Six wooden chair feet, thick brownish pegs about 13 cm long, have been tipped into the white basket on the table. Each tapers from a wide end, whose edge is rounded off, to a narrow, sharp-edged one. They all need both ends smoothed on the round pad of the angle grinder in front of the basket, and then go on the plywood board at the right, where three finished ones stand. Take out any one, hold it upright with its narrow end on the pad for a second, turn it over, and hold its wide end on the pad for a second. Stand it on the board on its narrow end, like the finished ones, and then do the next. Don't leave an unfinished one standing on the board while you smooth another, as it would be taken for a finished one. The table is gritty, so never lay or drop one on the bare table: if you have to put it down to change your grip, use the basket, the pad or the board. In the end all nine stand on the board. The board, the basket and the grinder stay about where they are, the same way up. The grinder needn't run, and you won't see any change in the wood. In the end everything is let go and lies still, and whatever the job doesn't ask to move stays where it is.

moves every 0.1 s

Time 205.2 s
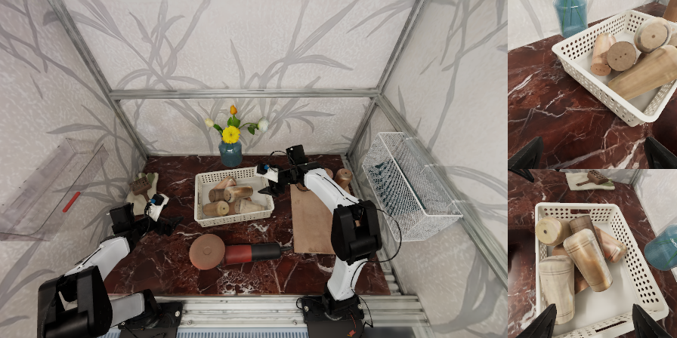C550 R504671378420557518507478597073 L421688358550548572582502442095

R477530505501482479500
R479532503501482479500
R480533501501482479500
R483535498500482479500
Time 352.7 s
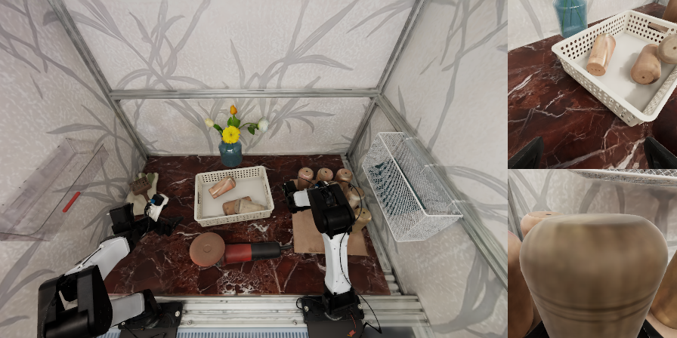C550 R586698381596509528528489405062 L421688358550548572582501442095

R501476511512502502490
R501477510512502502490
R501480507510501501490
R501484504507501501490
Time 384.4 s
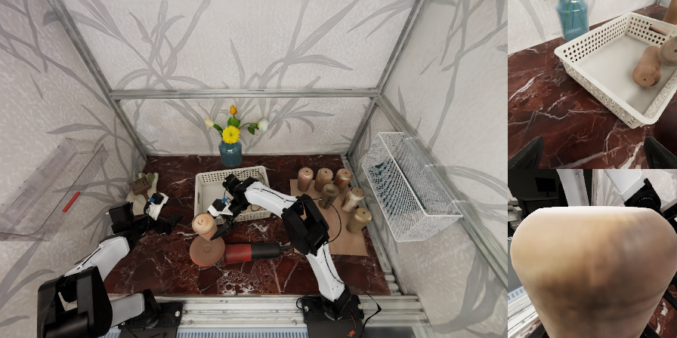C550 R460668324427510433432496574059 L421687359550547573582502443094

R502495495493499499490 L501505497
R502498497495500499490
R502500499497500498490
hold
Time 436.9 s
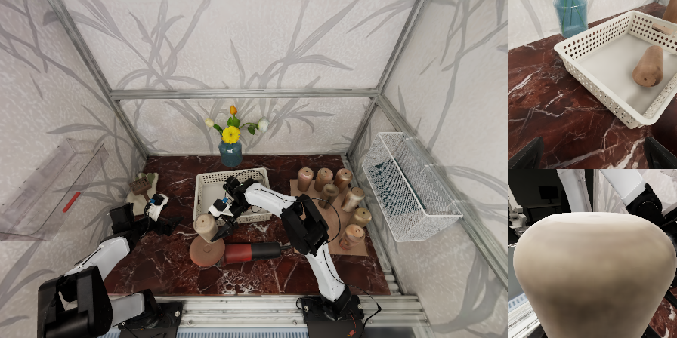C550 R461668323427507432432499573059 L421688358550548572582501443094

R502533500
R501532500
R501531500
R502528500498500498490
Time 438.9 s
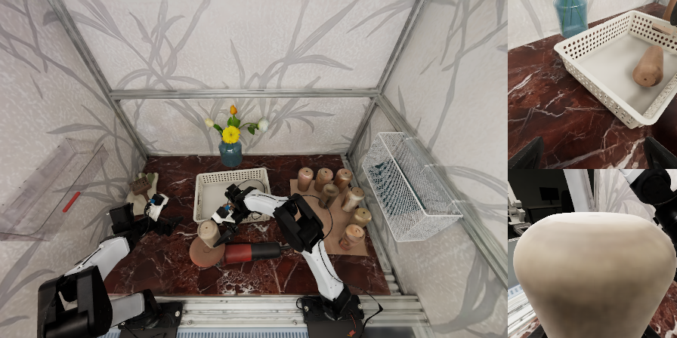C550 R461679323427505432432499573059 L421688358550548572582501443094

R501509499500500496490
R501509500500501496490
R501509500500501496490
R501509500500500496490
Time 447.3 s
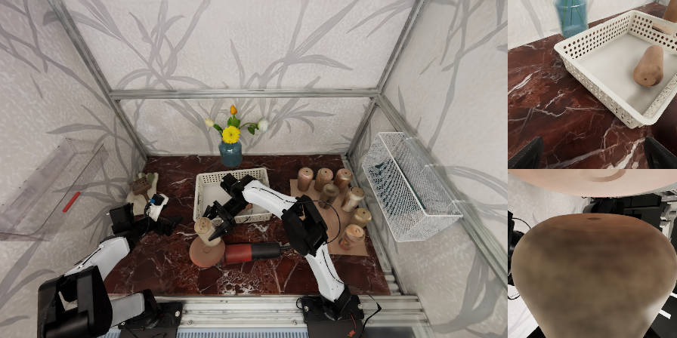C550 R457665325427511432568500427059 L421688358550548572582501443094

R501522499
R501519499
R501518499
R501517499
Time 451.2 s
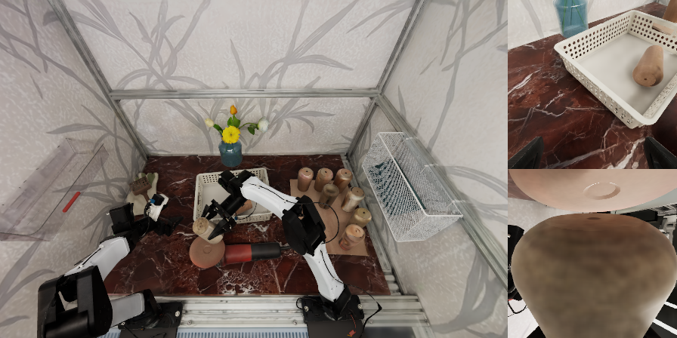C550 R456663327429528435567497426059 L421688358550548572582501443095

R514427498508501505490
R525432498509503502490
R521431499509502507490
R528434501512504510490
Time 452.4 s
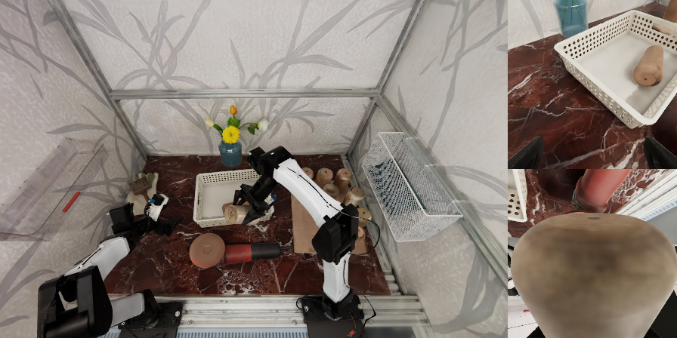C550 R487655335439569461554500416059 L421688358550548572582501443095

R525474504518502506490
R526477505520502504490
R521477502518501505490
R523478505520501504490
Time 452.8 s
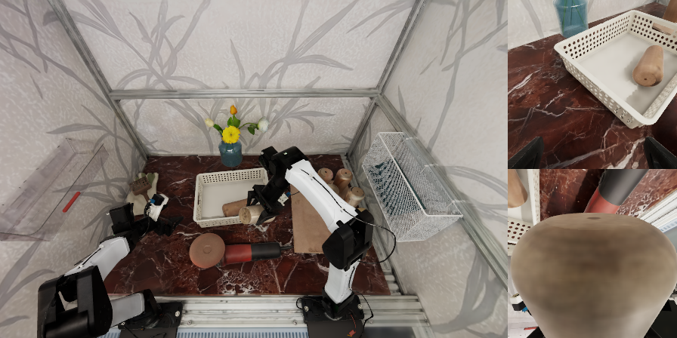C550 R499657337447580471551503414059 L421688358550548572582501443095

R524480508521501503490
R517480506518500505490
R519482509520500503490
R520484511521500500490
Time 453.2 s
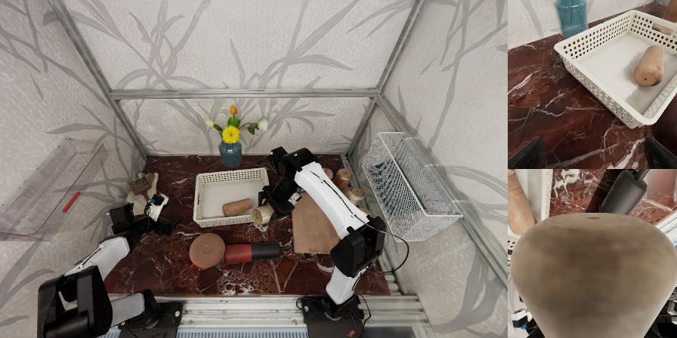C550 R509660338458589482549505413059 L421688358550548572582501443095

R514483509519499503490
R517484511520499501490
R520487513522499498490
R513485511519498501490
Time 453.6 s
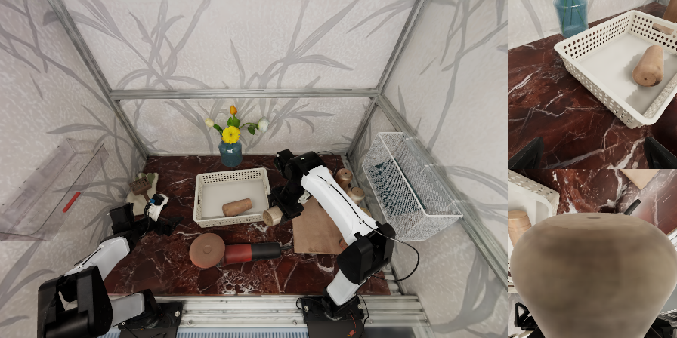C550 R520664340472596491549506413059 L421688358550548572582501443095

R516486513521498499490
R519489516522498497490
R525493517523498493490
R527494519524498491490
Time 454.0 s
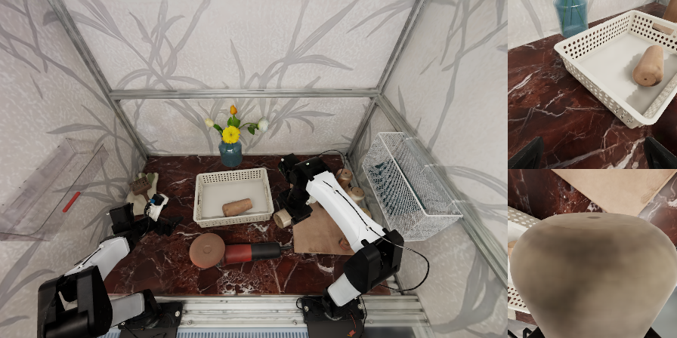C550 R530668341489599501551507414059 L421688358550548572582501443095

R527494522525497490490
R527495523526497489490
R527495525526497488490
R527495526526497487490
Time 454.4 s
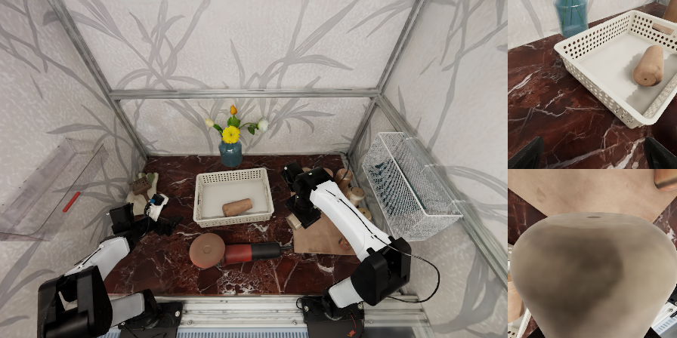C550 R542673343511598513554505416059 L421688358550548572582501443095

R526495528526497486490
R526496528526498486490
R525495529526498485490
R525494530527498485490
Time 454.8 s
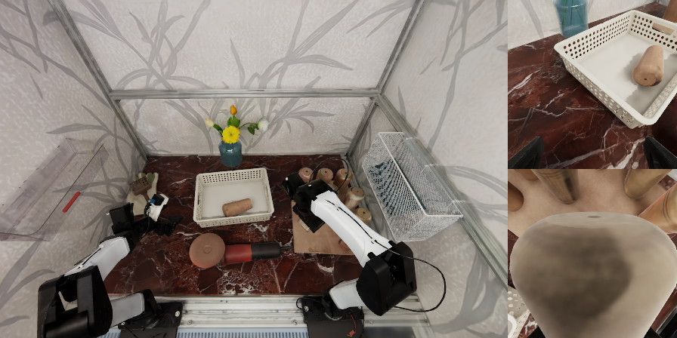C550 R554679345534591525557501418059 L421688358550548572582501443095

R524493531527499484490
R524493531527499484490
R523492531527500483490
R523491531527501483490
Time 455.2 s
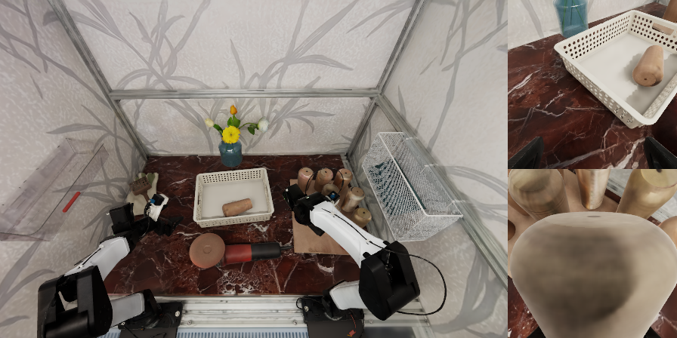C550 R564685347554577535558496418059 L421688358550548572582501443095

R523490531528503483490
R523490531528504482490
R524491531527506482490
R523492530525507481490
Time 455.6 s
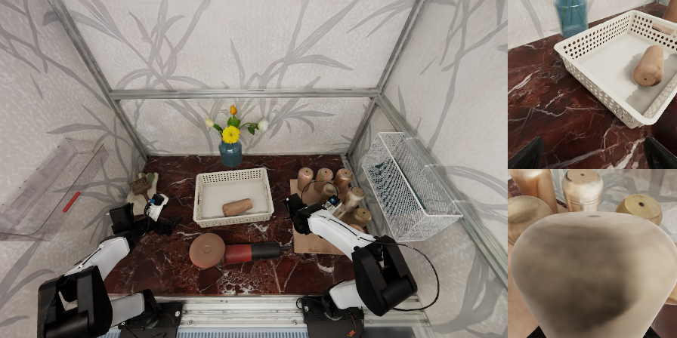C550 R574689350572556541554493416059 L421688358550548572582501443095

R522492529525508481490
R521491528525508481490
R513486524522506488490
R512485523522507489490
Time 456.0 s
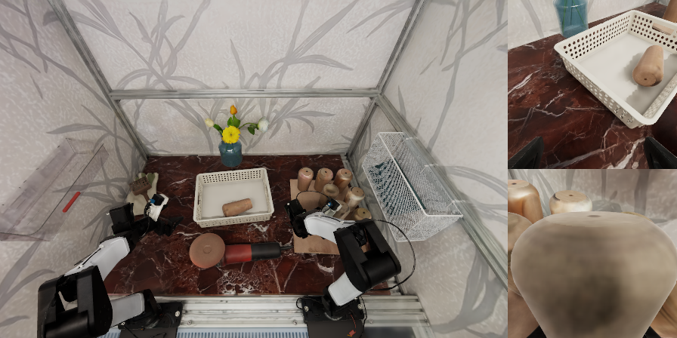C550 R581693353584536540547490412059 L421688358550548572582501443095

R510484522521507490490
R511489519519507489490
R508489516517505493490
R506487515517505495490
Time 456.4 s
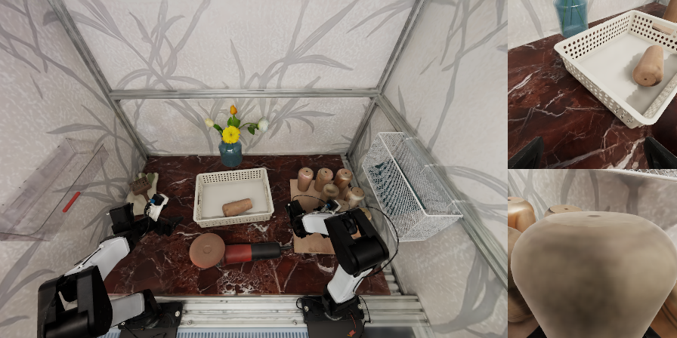C550 R585694355590522538541490409059 L421688358550548572582501443095

R504486515516504496490
R504489515515505496490
R504490515515505496490
R505490515515505496490
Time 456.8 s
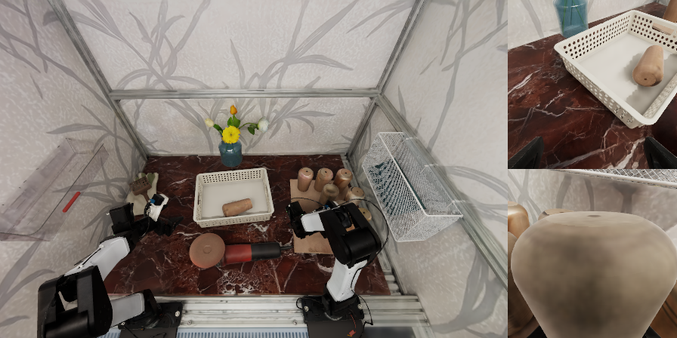C550 R587696355593514534536487408059 L421688358550548572582501443095

R504488516517505496490
R502486516517504499490
R499485515516502501490
R498483514515501502490
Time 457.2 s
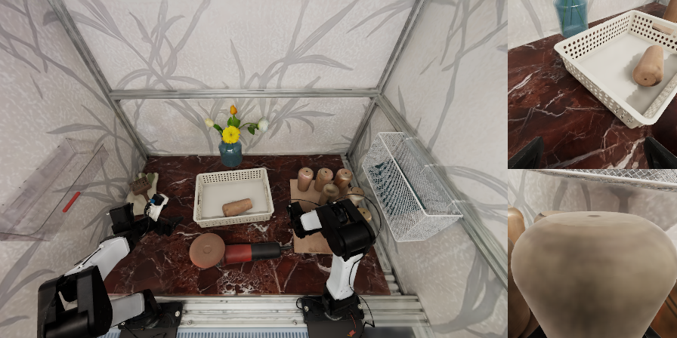C550 R589697356594509532533488406059 L421688358550548572582501443095

R498484513514501502490
R498485512513501502490
R498485511512501502490
R499486511511501502490
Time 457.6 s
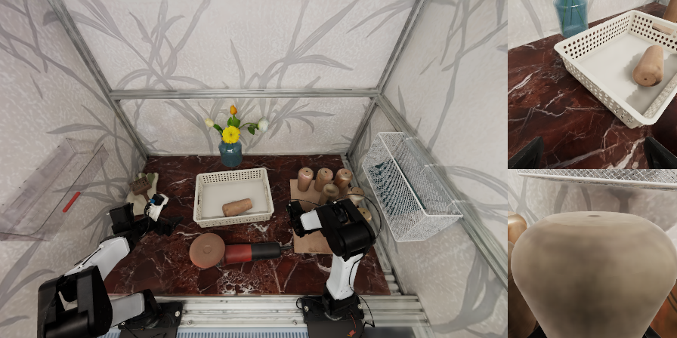C550 R588696358594508533533493406059 L421688358550548572582501443095

R499487508509501502490
R500489505506501501490
R500493502503500500490
R500497500
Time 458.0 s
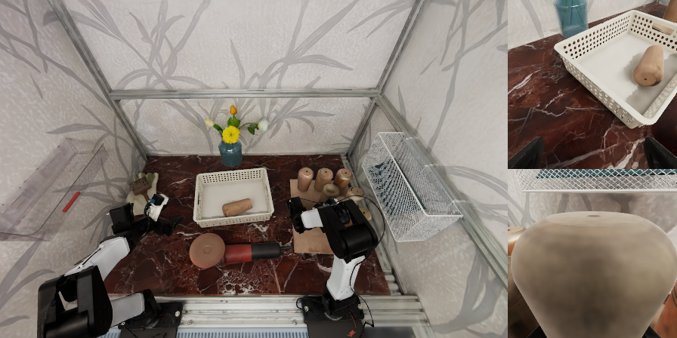C550 R588693360594508533533501405059 L421688358550548572582501443095

R501499498
R501501497
R501502497
R501501498
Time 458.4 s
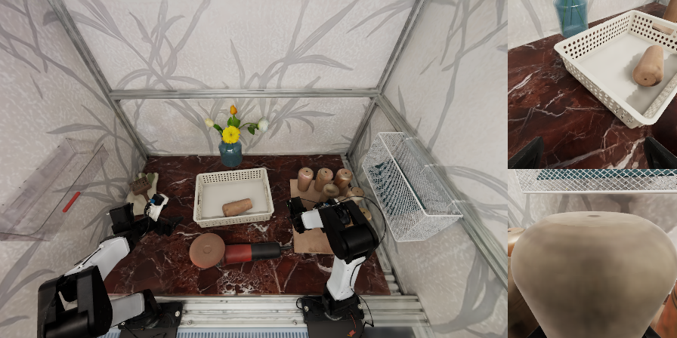C550 R588693360594508533533501406059 L421688358550548572582501443095

hold
hold
hold
hold
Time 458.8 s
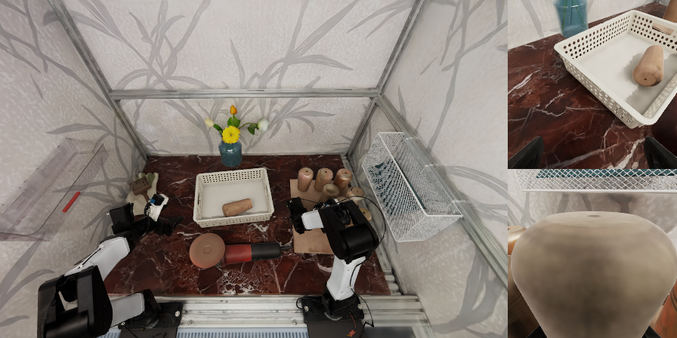C550 R588693360594508533533499406059 L421688358550548572582501443095

R500509500
R500517499
R500519499
R500523499
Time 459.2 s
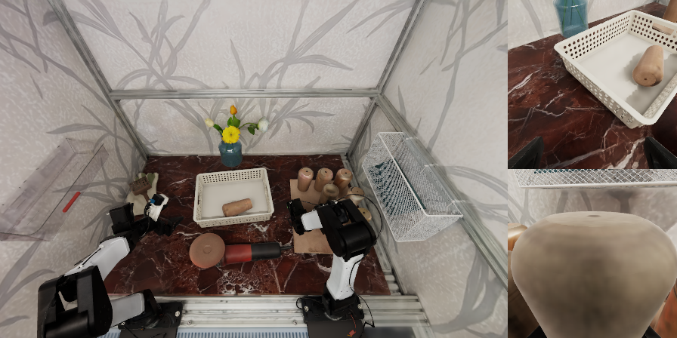C550 R588695359594507533533500406059 L421688358550548572582501443095

R500522500
R500520500
R500518500
R500516500
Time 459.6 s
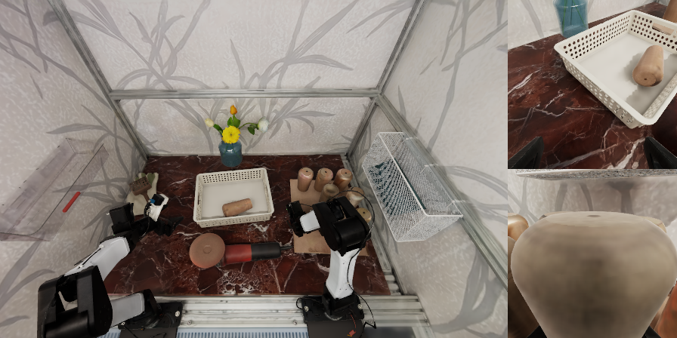C550 R588699359594507533533501406059 L421688358550548572582501443095

R500516500
R500516499
R500515498
R500514498
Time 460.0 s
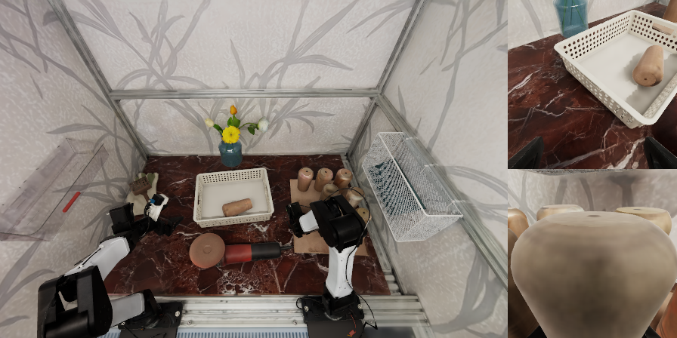C550 R588702360594507533533501406059 L421688358550548572582501443095

R500512498
R500510498
R500509499
R500508499
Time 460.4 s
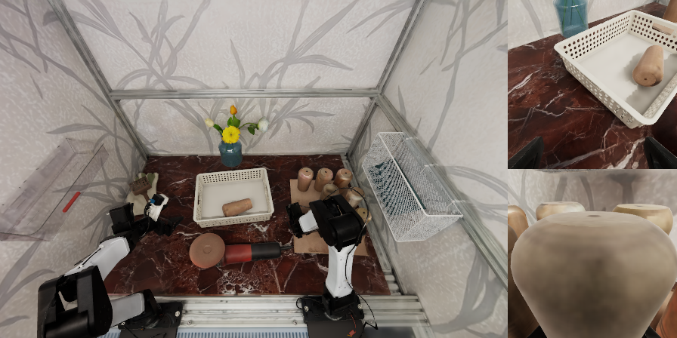C550 R588703360594507533533500406059 L421688358550548572582501443095

R500508499
R500508498
R500507498
R500504499
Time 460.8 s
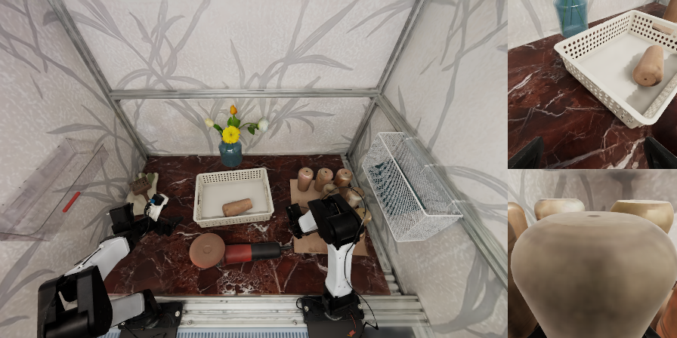C550 R588704359594506532533500405059 L421688358550548572582501443095

R500503500
R500503500
R500503500
R500503500
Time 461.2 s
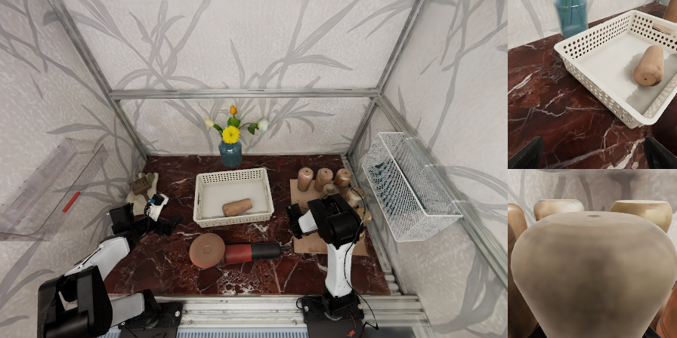C550 R588704359594506532532500405059 L421688358550548572582501443095

R500503500
R500503500
R499503500
R499503500
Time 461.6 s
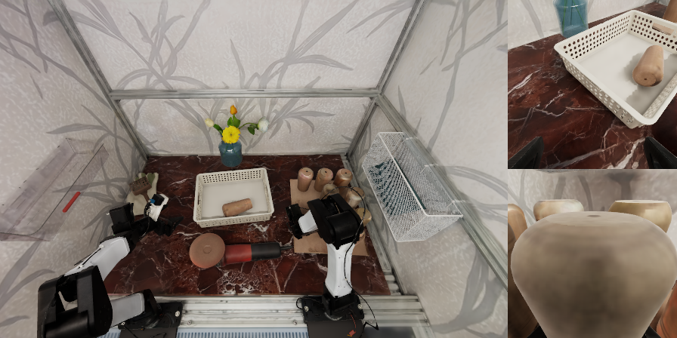C550 R588704359594506532532500405059 L421688358550548572582501443095

R500503500
R499503501
R499503501
R499501501500500502525
